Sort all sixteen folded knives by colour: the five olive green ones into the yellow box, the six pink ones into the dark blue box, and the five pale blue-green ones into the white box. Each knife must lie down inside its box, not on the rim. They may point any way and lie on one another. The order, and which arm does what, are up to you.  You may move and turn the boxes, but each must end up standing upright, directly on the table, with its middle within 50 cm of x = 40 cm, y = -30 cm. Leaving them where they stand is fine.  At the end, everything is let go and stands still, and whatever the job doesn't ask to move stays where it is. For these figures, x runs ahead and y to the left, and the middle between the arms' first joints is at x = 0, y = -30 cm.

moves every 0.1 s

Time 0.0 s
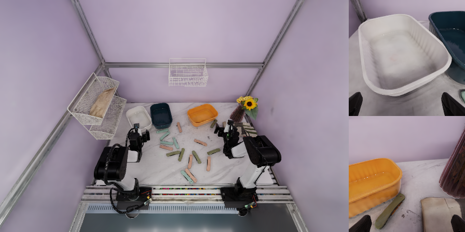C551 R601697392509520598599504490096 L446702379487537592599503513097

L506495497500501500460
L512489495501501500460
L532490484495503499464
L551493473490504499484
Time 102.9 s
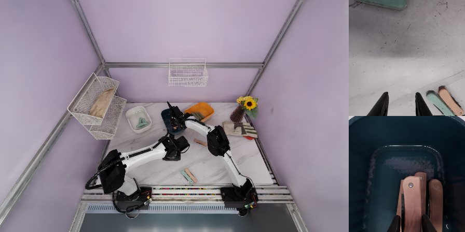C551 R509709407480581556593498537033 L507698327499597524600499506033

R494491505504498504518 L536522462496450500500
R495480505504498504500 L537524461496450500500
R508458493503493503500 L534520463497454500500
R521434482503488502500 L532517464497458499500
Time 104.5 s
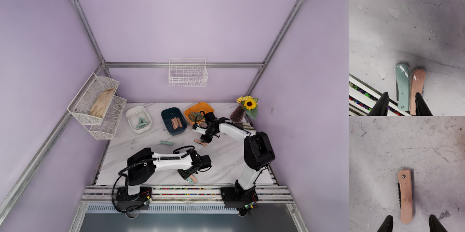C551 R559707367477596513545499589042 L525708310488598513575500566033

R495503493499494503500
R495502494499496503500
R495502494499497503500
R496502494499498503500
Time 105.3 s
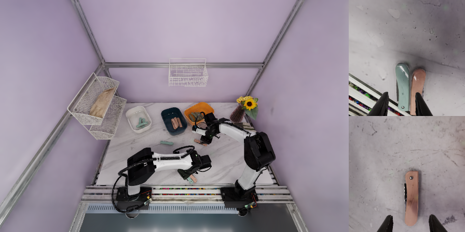C551 R558708365474596511541501591042 L525708310488598513575500566033

hold
hold
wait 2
R501504500 L496502503500500500505
R500508500 L493503506500500500505
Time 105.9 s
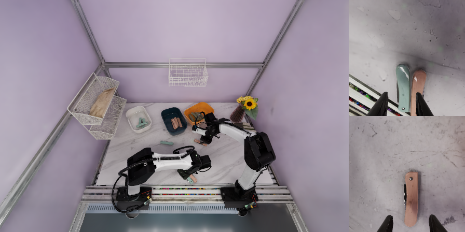C551 R557708365473596511541501591042 L524709310487598513575501566035

R500511500 L488509510
R500512501 L487512515
R500513502 L487515519500499497500
R499515502 L490515520501499496500
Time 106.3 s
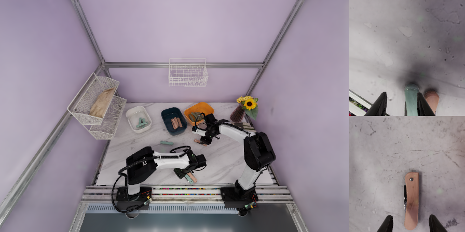C551 R557710365473595512541500591042 L518715312483598511574505567037

R499517502499501499500 L496512517502500495500
R500519502 L498510513502501495500
R500519502 L503506510502501495500
R501518501497502499500 L504504509502500495500
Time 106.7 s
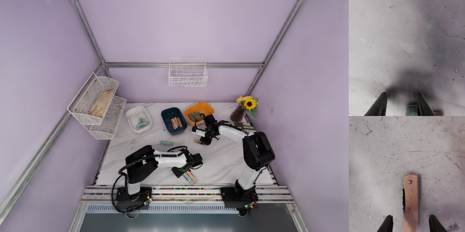C551 R557712366472595513541500591042 L515719314484598512574504567037

R501517500498502499500 L505503508502500495500
R501517500498502498500 L504504506501500496500
R501517499497501498500 L502506506501500497500
R501516501497502498500 L502508505501500497500
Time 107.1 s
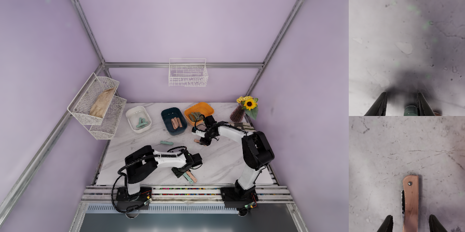C551 R557714366472595513541499591042 L516720314485598512574503567037

R502517500497502498500 L508508499
R502517499497502498500 L514507492
R502518499497502498500 L519507486
R502520499497502498500 L524507481
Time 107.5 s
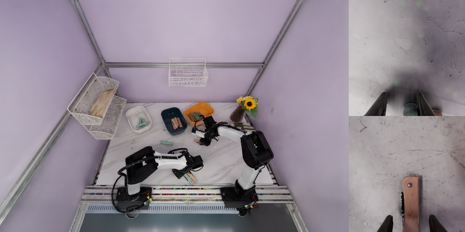C551 R557716366472595513541499591042 L517720313485598516575500566037

R503522498497502498500 L527507477498499497500
R503522497497502498500 L527507476496498497500
R503522497497502498500 L520507481496497497500
R503521498498502499500 L514507487495496497500
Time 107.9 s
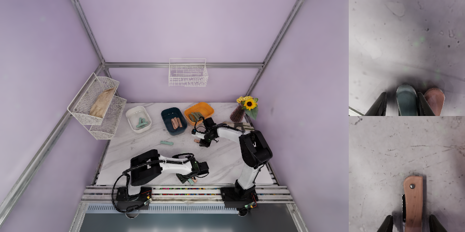C551 R557719365472595513541500591042 L523720308486597518576499565037

R503518499498502499460 L509507491495496497463
R502514499498502498460 L509507493495497498463
R503514499498502497479 L509507494496498497478
R504514499497502497479 L509507495496498497479
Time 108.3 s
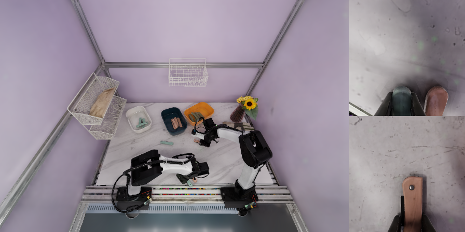C551 R557720365471595513541500591022 L523720308485597517575500567022

R504514499497502497479 L509507496497499497479
R503497501497502497490 L507494504497499497490
R501480503497502497490 L504480512497499497490
R502466503498501497490 L504467514497499497490
